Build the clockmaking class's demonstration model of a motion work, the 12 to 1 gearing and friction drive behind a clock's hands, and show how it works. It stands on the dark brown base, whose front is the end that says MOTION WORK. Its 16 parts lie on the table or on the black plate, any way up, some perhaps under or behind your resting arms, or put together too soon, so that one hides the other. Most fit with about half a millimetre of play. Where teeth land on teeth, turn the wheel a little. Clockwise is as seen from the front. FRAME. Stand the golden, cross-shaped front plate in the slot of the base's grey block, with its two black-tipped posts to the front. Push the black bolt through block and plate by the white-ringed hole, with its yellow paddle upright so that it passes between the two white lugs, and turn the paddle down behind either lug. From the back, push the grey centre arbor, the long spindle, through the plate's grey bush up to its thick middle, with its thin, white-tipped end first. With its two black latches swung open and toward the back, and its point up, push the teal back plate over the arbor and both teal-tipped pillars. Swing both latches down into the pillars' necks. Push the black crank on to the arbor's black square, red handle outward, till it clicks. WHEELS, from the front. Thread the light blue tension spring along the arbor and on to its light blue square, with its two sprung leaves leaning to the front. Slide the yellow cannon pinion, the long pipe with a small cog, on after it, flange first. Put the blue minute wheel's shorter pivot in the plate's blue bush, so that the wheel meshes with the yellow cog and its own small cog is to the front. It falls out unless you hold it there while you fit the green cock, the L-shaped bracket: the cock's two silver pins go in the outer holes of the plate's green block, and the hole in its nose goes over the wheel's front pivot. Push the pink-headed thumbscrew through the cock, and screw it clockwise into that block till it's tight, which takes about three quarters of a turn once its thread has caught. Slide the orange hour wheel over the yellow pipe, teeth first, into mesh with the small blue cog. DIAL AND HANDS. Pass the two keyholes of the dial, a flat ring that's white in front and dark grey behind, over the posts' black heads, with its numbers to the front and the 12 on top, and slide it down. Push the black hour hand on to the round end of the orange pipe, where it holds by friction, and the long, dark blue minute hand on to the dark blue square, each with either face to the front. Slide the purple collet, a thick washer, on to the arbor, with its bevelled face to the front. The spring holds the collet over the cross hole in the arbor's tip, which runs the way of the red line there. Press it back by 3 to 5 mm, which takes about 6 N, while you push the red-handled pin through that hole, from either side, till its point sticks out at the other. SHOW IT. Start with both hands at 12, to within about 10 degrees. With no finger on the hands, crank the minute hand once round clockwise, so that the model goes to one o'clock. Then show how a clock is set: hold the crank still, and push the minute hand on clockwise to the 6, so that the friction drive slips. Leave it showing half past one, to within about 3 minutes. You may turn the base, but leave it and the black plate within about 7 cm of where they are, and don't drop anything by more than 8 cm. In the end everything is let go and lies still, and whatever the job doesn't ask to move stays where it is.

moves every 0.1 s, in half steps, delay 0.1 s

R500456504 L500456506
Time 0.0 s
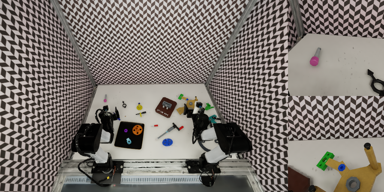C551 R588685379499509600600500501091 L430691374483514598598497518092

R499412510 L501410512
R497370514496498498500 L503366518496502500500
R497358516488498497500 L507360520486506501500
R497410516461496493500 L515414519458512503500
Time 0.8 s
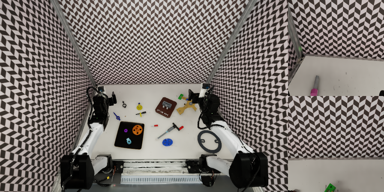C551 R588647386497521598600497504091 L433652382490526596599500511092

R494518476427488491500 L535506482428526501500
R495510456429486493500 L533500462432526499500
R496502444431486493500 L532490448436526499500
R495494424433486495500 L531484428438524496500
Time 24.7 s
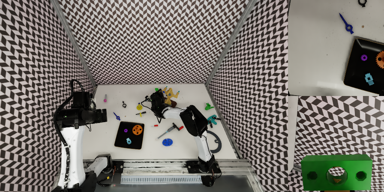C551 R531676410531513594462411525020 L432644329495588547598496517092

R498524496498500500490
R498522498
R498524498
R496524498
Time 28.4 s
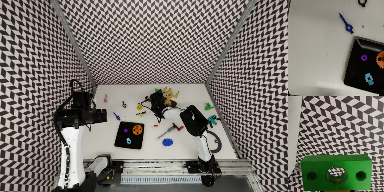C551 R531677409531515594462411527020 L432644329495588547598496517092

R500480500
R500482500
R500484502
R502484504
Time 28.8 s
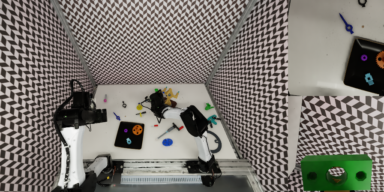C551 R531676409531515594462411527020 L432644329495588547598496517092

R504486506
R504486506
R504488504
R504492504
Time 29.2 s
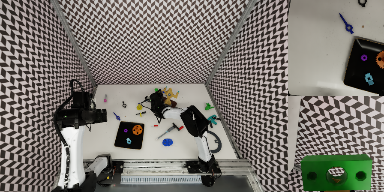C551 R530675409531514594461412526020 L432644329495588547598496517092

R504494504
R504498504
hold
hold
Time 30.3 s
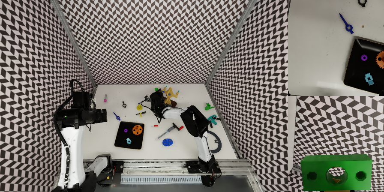C551 R530674409531512594462410524020 L432644329495588547598496517092

R500516500
R500518500
R500518500
R500518500
R498518500
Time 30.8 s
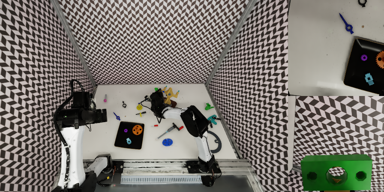C551 R530674409531512594463410524020 L432644329495588547598496517092

R498516500
R498514500
R500514500
R500514502
R498512502
R498510502
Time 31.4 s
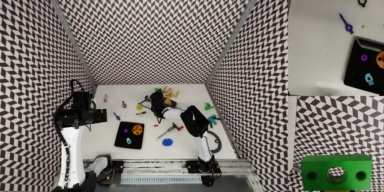C551 R530675409531513594462411524020 L432644329495588547598496517092

R498508500
hold
hold
hold
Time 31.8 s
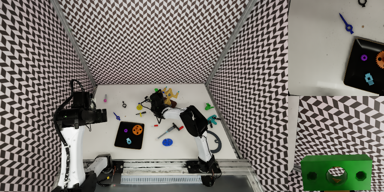C551 R530676409531513594462411525020 L432644329495588547598496517092

R500504502
R500508502
R500512502
R500514502
R502518500
R502522500
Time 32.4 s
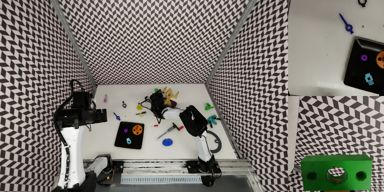C551 R530676409531512594462411524020 L432644329495588547598496517092

R502522500
R502524500
R500520498
R500516498
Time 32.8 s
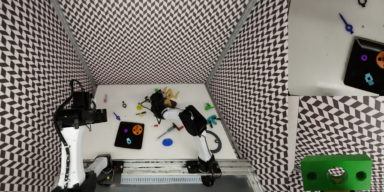C551 R531677409531512594462410524020 L432644329495588547598496517092

R500516498
R500516498
R500516498
R500516498
R502514498
R502506498
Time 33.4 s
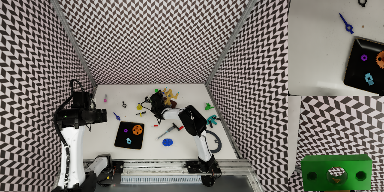C551 R531679409530513594463410524020 L432644329495588547598496517092

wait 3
R504510500
R504518502
R502522500
R500526500
R502524500
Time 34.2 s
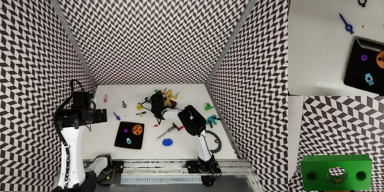C551 R531681409530513594463410524020 L432644329495588547598496517092

R504520500
R504520498
R502522498
R502526498496502498490
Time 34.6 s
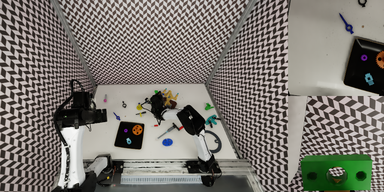C551 R531683409530513594463410524020 L432644329495588547598496517092

R502526500496502496490
R502528498494502496490
R502530498494502496490
R504528498494502496490
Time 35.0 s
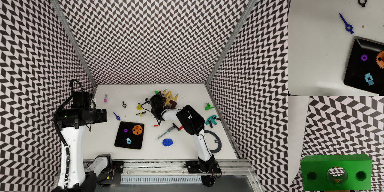C551 R531684409530513594463410524020 L432644329495588547598496517092

R504528498494502496490
R504518500496502496490
R504508500498502496490
R504508500
R502508500
R502508500
R502508500
R504508500
R502508500
R502508500
R502508500
R504508500
R502508500
R502508500
R502508500
R502508500
R502508498
R502506498
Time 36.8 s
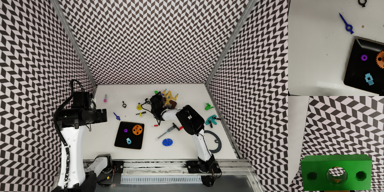C551 R531684409530513594463411524020 L432644329495588547598496517092

R502506498
R500504500
R500502500500500500490
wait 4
R500502500500500500517
R498500500500500500517
R500500500500500500515
R496486502
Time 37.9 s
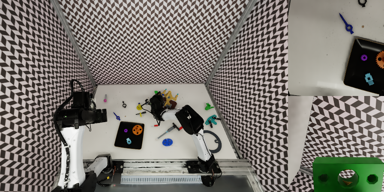C551 R531686409532514594461412526036 L432644329495588547598496517092

R496486502
R496486502
R496486502
R496486502
R496488502
R496488502
R496488502
R496488502
R496488502
R496488502
R496488500
R496488502
R498488502
R498488502
R498488500
R498488500
R500488500
R500490500
R500490500
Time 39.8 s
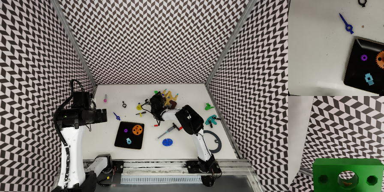C551 R531686409531514594461411526036 L432644329495588547598496517092

R495488482
R491486465502504504500
R494490466
R487496457
R487506457500502502500
R491512457
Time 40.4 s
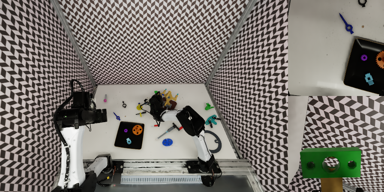C551 R529682406531513594463410524036 L432644329495588547598496517092

R493508460498502500500
R494504466
R496502470500502502500
R496504470
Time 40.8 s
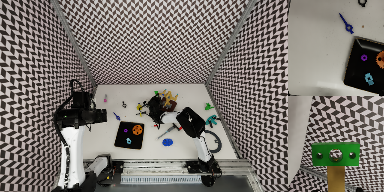C551 R527682401530513595462411524036 L432644329495588547598496517092

R496508470
R494508470498502502500
R496508476
R501508482
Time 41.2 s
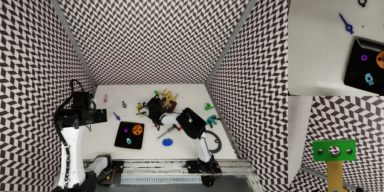C551 R525682399529513595463410524036 L432644329495588547598496517092

R505508486
R505510486
R503508488
R499504492
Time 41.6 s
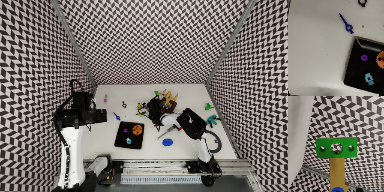C551 R526683397530514594463411525036 L432644329495588547598496517092

hold
hold
hold
hold
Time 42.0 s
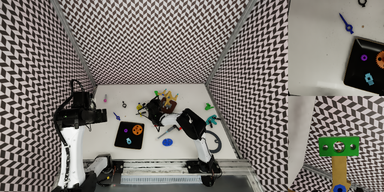C551 R526683397530514594463410525036 L432644329495588547598496517092

hold
R486506495501496516492
R469510490502492532492
R455516487499488544500
R447518488498486552500
R445520490496486556500
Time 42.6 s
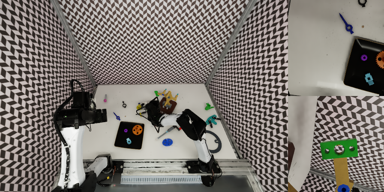C551 R522685394525518595477406524028 L432644329495588547598496517092

R443518492496488560500
R441514492494490563500
R441510490493492565500
R443510488491494565500
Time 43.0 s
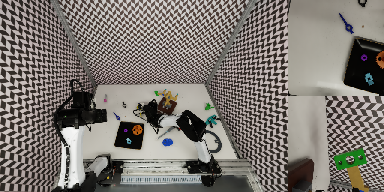C551 R516690392516526595502404527028 L432644329495588547598496517092

R445510486488494563500
R445512482486496563500
R446514480486498563500
R446514478484502563500
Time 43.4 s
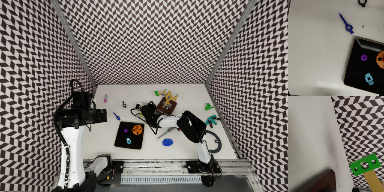C551 R510693388507535593528409532028 L432644329495588547598496517092

R448512478482504561500
R450510475480506562500
R454512473478506562500
R456514471476510560500
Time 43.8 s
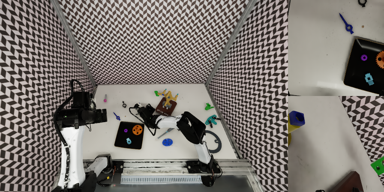C551 R505696384500544590552423538028 L432644329495588547598496517092

R458514469474510558500
R458512467474514558500
R459512465474514556500
R461512463472518554500
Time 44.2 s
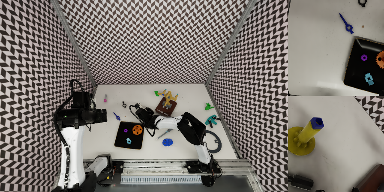C551 R501700378494553585572443541028 L432644329495588547598496517092

R463510462472520554500
R465508460470522552500
R469508458469524550500
R471508458469524546500
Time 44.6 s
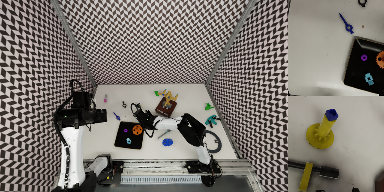C551 R498703372490562578586467538028 L432644329495588547598496517092

R475506462471524542500
R478504469474520536500
R481506485482514527500
R482506495487510519500
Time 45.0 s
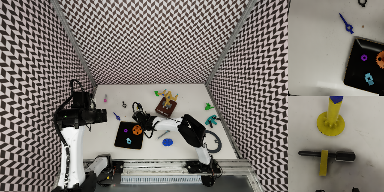C551 R496706367487569572594485531028 L432644329495588547598496517092

R482506503491506515500
R481510509491504513500
R483516511491504511500
R485522513493504509500
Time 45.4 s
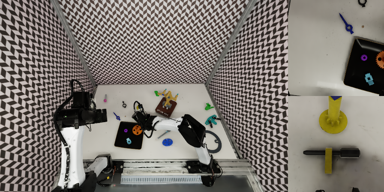C551 R494705366485570570596493528028 L432644329495588547598496517092

R489524513492504505500
R493528511494502500500
R493528511
R495530508494500496500
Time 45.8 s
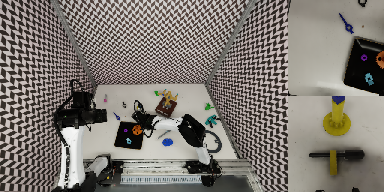C551 R493705366483569570596496527028 L432644329495588547598496517092

R495530508494500496500
R495530508494500496500
R498526506
R502516504
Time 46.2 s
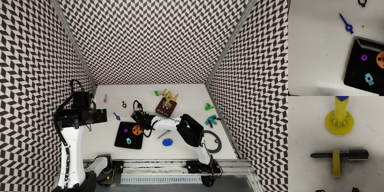C551 R492708367484571568596496527028 L432644329495588547598496517092

R502504504
R498496504
R498496500
hold
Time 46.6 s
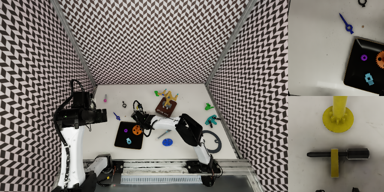C551 R493708367484572568596496527028 L432644329495588547598496517092

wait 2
R493508513504498504500
R486516525509498507500
R488516525509498507500
R490522527506498506500
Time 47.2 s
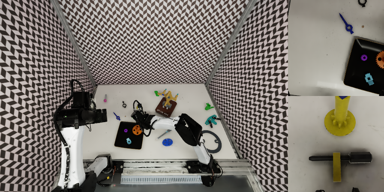C551 R491710370483570569596497526028 L432644329495588547598496517092

R492520525506498504500
R490520523506496504500
R491520519506496504500
R491514517506496504500
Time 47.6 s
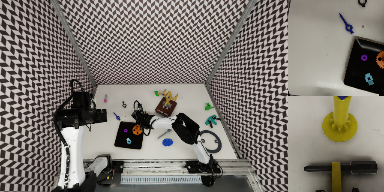C551 R491713373482569570596498526028 L432644329495588547598496517092

R493512515
R497516514
R499520514
R501518510
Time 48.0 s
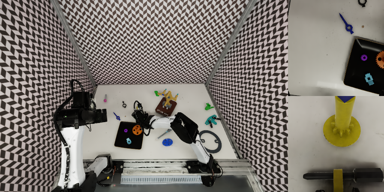C551 R490715374481568571596499527028 L432644329495588547598496517092

R499512508
R498506504
R498504502
R498504502
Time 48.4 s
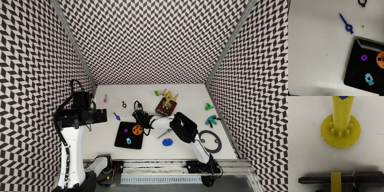C551 R490716375481567571596499527028 L432644329495588547598496517092

R500504502
R500506500
R502508500
R504508498
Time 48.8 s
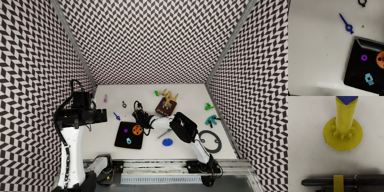C551 R490715376480566572596499528028 L432644329495588547598496517092

R506508498
R504506498
hold
hold
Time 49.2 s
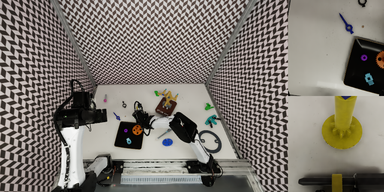C551 R490717375480567572596499528028 L432644329495588547598496517092

hold
hold
R500500498
R502498498
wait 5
R500498498500502500472
R500498498500502500472
R500498500500502498490
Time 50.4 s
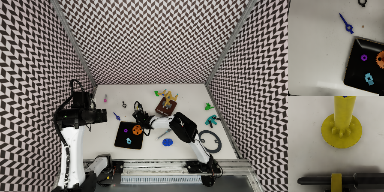C551 R490717375480567572596499528010 L432644329495588547598496517092

R502498502500502500491
R502498502500502500491
R502498500500502500491
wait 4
R500476502 L500500500500500500460
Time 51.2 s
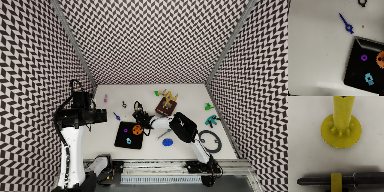C551 R490717375480567572596499527009 L432644329495588547598496517092

R500452502 L500500500500500500460
R507436489501492488491 L500500500500500500460
R511418479505484480491 L500500500500500500480
R514416473510476471491 L500500500500500500490
